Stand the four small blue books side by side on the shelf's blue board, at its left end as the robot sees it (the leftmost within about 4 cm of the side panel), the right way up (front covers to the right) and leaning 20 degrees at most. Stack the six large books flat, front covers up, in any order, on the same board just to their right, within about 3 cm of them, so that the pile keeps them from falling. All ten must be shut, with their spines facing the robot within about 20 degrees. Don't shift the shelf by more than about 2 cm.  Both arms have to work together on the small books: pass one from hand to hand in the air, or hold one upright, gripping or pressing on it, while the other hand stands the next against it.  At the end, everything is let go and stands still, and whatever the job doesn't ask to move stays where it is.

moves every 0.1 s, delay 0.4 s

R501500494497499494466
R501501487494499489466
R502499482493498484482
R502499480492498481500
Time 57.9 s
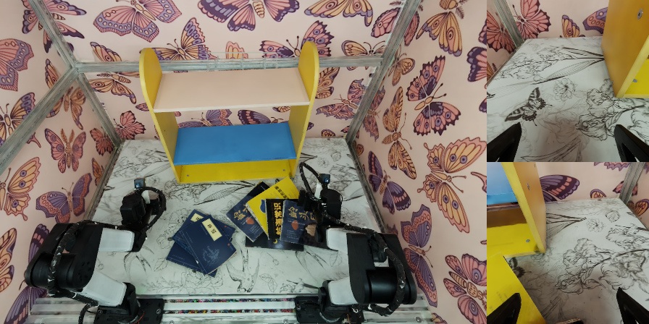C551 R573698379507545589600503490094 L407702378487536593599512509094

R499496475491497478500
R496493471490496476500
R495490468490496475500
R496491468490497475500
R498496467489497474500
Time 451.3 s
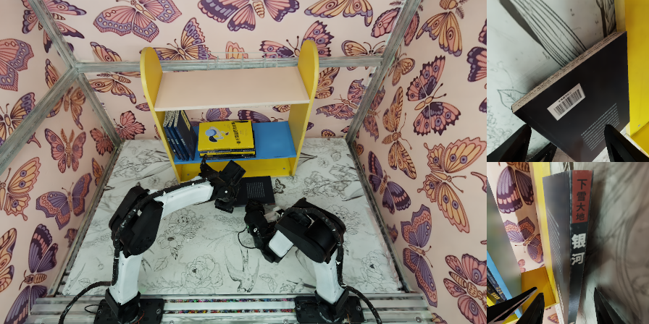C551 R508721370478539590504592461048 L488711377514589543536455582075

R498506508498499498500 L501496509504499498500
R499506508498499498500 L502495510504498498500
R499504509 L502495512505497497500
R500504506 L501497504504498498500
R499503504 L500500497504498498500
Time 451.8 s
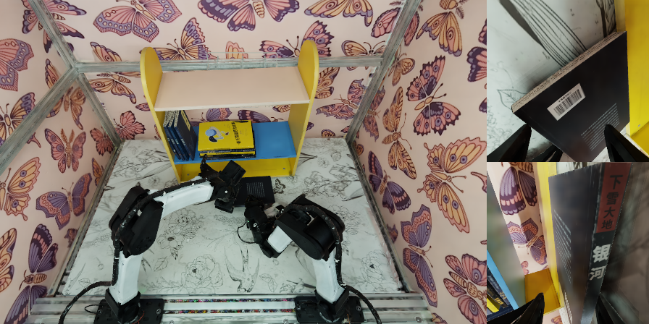C551 R508720374478538590503592462048 L488711377514589543536455582075

R499502502 L496497489503500499500
R498503500 L492495482502502499500
R499503500499500499500 L481490478
R499502500 L472490473497504501500
R499503499 L462505463490506503500
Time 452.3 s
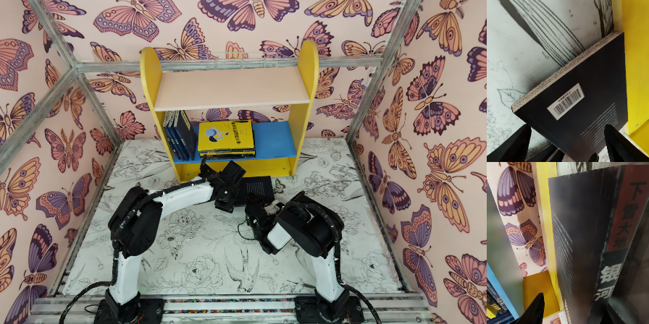C551 R508720377478538590503592461048 L488710377515587546535452580075

R499503498500500501500 L458522454485508505500
R499504497 L467535453481509505500
R499505496500500501486 L469538452480510505500
R499506494500500501486 L470536451480511504500
R500505494500500501492 L475535450480511503500
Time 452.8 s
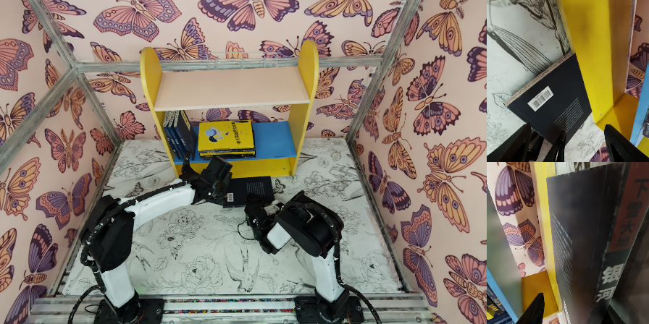C551 R508721376478540589504592460048 L476694379516577562529437572075

R500501495501500502485 L474532452480509501500
R500500495501500502486 L477533453480507500500
R500499496501500502493 L477537453479506500500
R500498497 L485538455479507500500
R500493496502501502493 L497539458479508499500
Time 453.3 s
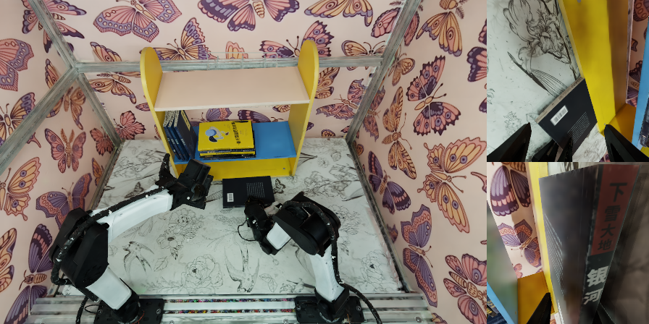C551 R509724376479541589505591459028 L462692375512577562531437572075

R501489495502501501493 L505541459478510499500
R501486494502501500489 L508542460478510499500
R502486493501500499491 L508542460478510499500
R502489493500500499493 L508542460478509499500
R503497492497500498494 L508542460478509499500
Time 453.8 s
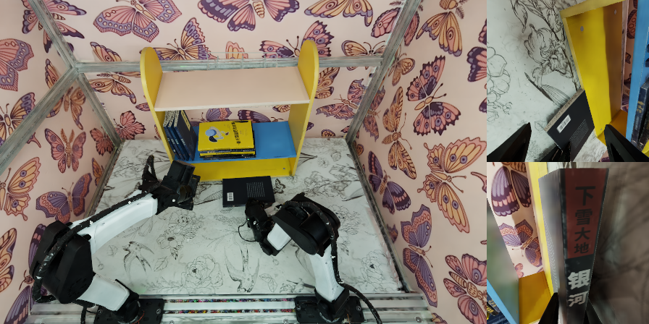C551 R509723376478539590503592461019 L453691373510577564528437572075

R502497493497500498495 L507537463480508499500
R502495493498500498495 L507528470483507499500
R501493493 L507520478487506499500
R501494494 L506514484490504499500
R501495495499500499487 L505511489493503499500
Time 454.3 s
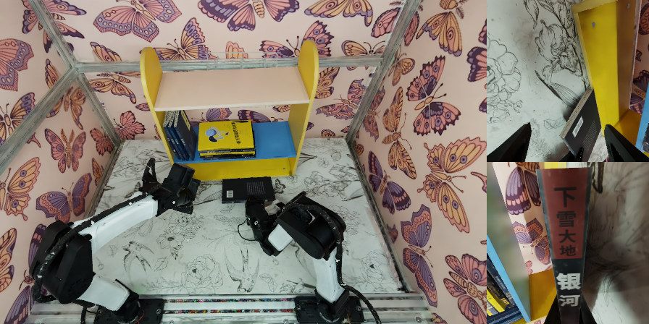C551 R508717376478535591502593464014 L453696369511581557530442576075

R501496495 L504506493496502499500
R501496496 L503502497
R501496496
R501496496
R501496496
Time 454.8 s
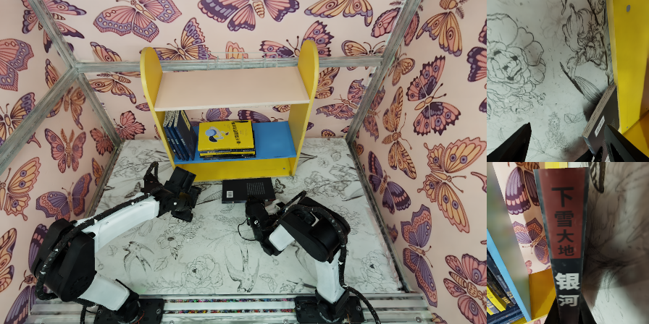C551 R508717375478536590503593463013 L454701363514587548533450580075

R500497498
R501497500
R501498501
R501498501
R501498501
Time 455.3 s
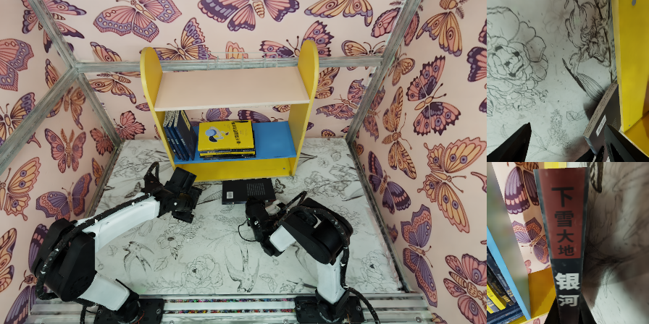C551 R509716374477537590503593462013 L454701363515587547533451581075

R501498501
R500498501
R501498501
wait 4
R505493490500502497490 L486493502508500499500
R509487479499503493490 L473486503515500498500
R508487481499503494490 L474483503515500498500
